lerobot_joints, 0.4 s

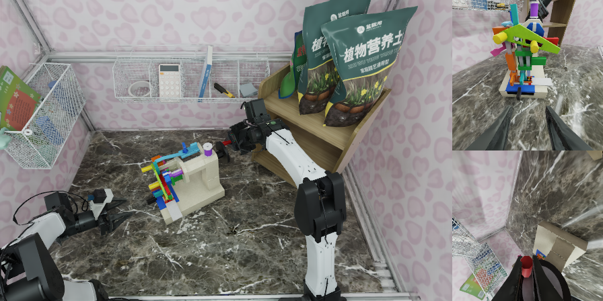R joints 19 116 108 -41 -22 81, 488 -65 199, 45 55 -70, -62 -37 -69, 16. L joints 29 80 37 -35 71 78, 272 270 130, 51 -80 -30, -84 -54 -1, 49. Camera -122 -55 879, 64 0 -77, -1 -100 -1
{"right_j1.pos": 19.2, "right_j2.pos": 116.1, "right_j3.pos": 108.1, "right_j4.pos": -40.7, "right_j5.pos": -21.8, "right_j6.pos": 80.9, "right_grip.pos": 17, "left_j1.pos": 28.8, "left_j2.pos": 79.6, "left_j3.pos": 37.3, "left_j4.pos": -34.8, "left_j5.pos": 71.4, "left_j6.pos": 77.5, "left_grip.pos": 52}

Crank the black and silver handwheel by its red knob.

{"right_j1.pos": 18.6, "right_j2.pos": 111.7, "right_j3.pos": 105.6, "right_j4.pos": -41.2, "right_j5.pos": -22.5, "right_j6.pos": 81.9, "right_grip.pos": 10, "left_j1.pos": 28.8, "left_j2.pos": 79.6, "left_j3.pos": 37.3, "left_j4.pos": -34.8, "left_j5.pos": 71.4, "left_j6.pos": 77.5, "left_grip.pos": 53}
